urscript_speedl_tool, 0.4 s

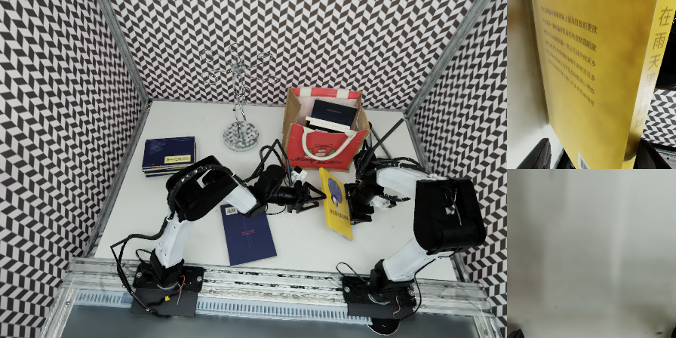R 331 853 403, -5 100 1, -2 1 -100, 84. L 204 777 399, 97 23 -2, 23 -97 2, 49. Camera 867, 0 83 55, 100 0 0

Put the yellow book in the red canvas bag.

speedl(in_tool([0.002, -0.003, 0.002, 0.02, 0.03, 0.03]), a=5) # right
rq_move(24) # right
speedl(in_tool([-0.003, 0.004, 0.016, 0.38, -0.01, 0.05]), a=5) # left
rq_move(100) # left
